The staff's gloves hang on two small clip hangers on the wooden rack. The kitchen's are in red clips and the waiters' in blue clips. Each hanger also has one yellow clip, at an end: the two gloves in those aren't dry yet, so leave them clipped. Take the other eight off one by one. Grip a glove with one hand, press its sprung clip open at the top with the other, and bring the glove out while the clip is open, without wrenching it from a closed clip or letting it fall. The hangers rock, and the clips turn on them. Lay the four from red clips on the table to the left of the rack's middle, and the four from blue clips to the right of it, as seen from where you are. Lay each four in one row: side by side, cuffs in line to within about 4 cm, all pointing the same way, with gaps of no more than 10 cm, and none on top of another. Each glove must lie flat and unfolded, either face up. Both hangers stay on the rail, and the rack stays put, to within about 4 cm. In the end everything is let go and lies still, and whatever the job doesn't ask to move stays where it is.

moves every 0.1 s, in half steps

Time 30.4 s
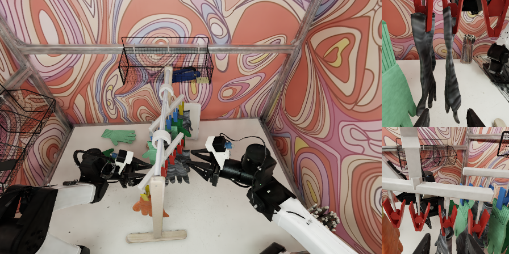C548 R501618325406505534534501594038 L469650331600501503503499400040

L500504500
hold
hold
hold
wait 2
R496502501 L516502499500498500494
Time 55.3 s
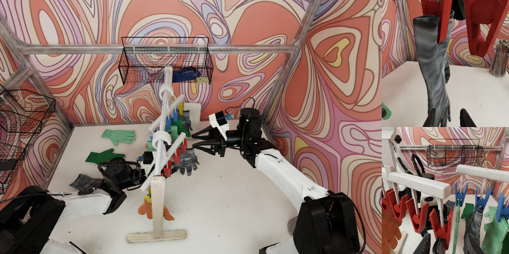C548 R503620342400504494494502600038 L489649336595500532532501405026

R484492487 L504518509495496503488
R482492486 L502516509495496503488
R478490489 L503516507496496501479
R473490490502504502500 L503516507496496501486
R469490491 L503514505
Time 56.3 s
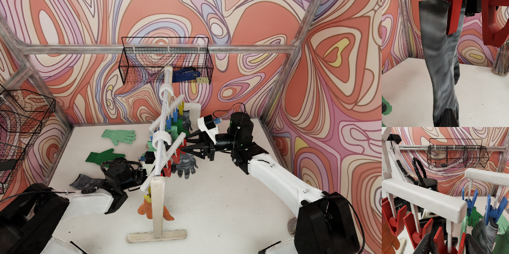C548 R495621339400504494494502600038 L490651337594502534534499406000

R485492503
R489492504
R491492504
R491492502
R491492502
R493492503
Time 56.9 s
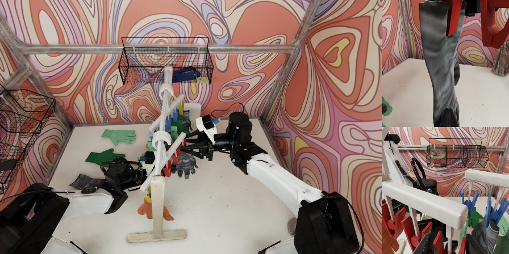C548 R494621339400504495495502600038 L490651337594501534534499406000

R495494503
hold
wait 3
L479500492
L460500486
L450500485500500502532
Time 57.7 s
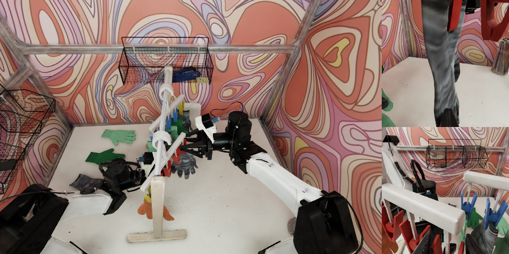C548 R493620340400504495495502600038 L488652337594502534534498406000

L449494489502500500532
L464494495502502500521
L472502498
L480504498
L484504499498502502500
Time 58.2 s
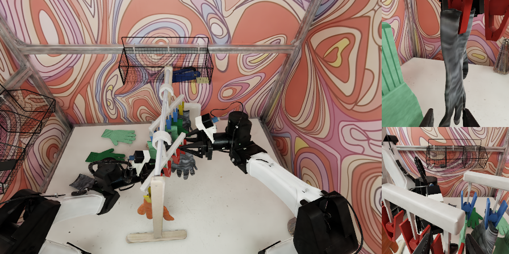C548 R493620340400504495495502600038 L481650338594501535535499406032

L491504496
L493504494
L495504495
L495504497
L495504497
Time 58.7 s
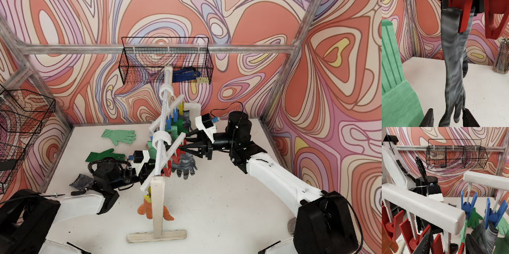C548 R493620340400504495495502600038 L481651338594501535535499406032

L495502497
L497500495
L499500496
hold
hold
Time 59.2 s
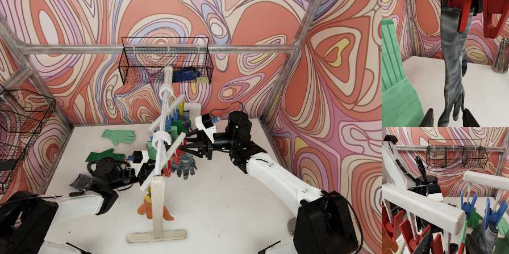C548 R493620340400504495495502600038 L480651337594502534535498406032

hold
L519500508502498500500
L538500516
L551500521502496500500
L558500526502494500500
L548498522502492500500
L539496516502494498500
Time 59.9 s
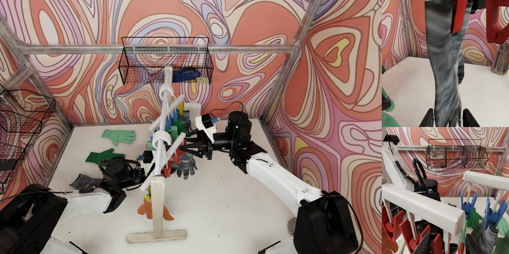C548 R493620340400504495495502600038 L489651338594502533533498406032

L526496514502494498488
L516498513502496498488
L509494514502496498474
L507494514502498498480
L507492514502498498493
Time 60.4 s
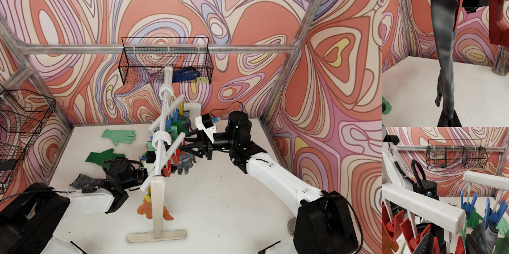C548 R493620340400504495495502600038 L490652338594503534534498406005

L508494512
L506494509
L505498505
L504498503
hold
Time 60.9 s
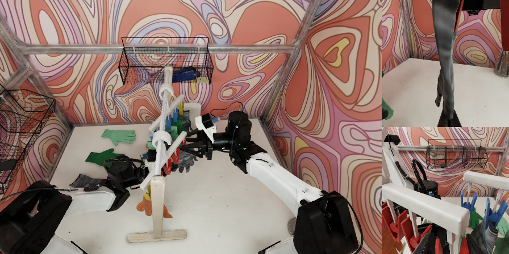C548 R493620340400504495495502600038 L491651339594502535535499406004

hold
hold
hold
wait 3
R500500500500500500472
R500500500500500500472
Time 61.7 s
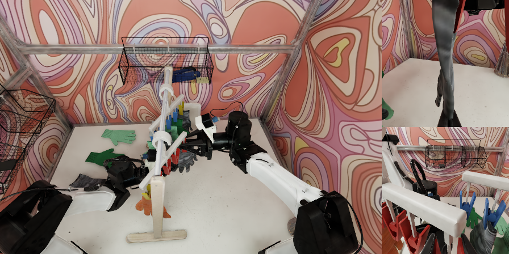C548 R493620340400503495495501600023 L491651340594502535535499406004

R500500498500498500484
R502506500496500499491
R502506500496500499491
R502506500498500500491
R502506500 L496514497504500499496
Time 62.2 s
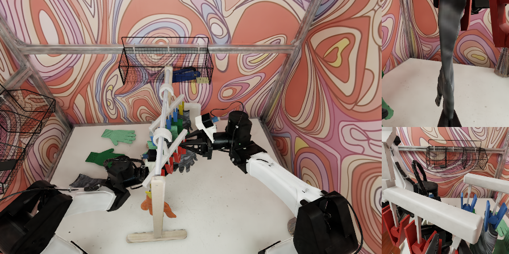C548 R493619340400503495495500600019 L491651340594502535535499406004

R500506500 L495526495509502496496
R500506500 L479546483504504499496
R500506500 L459556471500504502496
R500504500 L418546450491502504496
R500506500 L386538439486500507496
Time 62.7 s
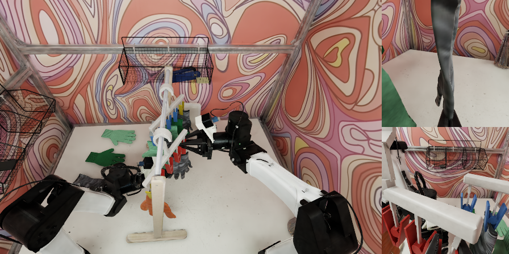C548 R493619340400503495495500600019 L484662337593506536537495407004

R502506498496500499520 L363532424473492511496
R505506497496498499520 L358524415467486511496
R520502494498496500513 L370532416456476513496
R535494489500494500500 L382552418444468515496
R555490491 L396568429430454512496
